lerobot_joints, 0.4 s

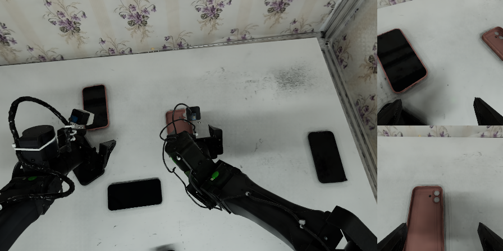R joints 40 113 67 0 31 27, 425 -56 78, 80 -1 -60, -1 -100 1, 92. L joints -4 105 57 3 21 15, 445 204 67, 62 -42 -66, -51 -86 7, 92. Camera 174 -15 761, 37 -5 -93, -13 -99 0
{"right_j1.pos": 39.5, "right_j2.pos": 113.3, "right_j3.pos": 67.2, "right_j4.pos": 0.0, "right_j5.pos": 31.2, "right_j6.pos": 27.2, "right_grip.pos": 99, "left_j1.pos": -4.3, "left_j2.pos": 105.3, "left_j3.pos": 56.6, "left_j4.pos": 3.1, "left_j5.pos": 21.5, "left_j6.pos": 15.0, "left_grip.pos": 99}

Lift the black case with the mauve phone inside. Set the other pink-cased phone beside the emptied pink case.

{"right_j1.pos": 26.5, "right_j2.pos": 91.8, "right_j3.pos": 41.3, "right_j4.pos": 9.1, "right_j5.pos": 22.8, "right_j6.pos": 17.5, "right_grip.pos": 100, "left_j1.pos": -12.2, "left_j2.pos": 106.5, "left_j3.pos": 59.3, "left_j4.pos": 8.6, "left_j5.pos": -9.6, "left_j6.pos": -8.6, "left_grip.pos": 100}
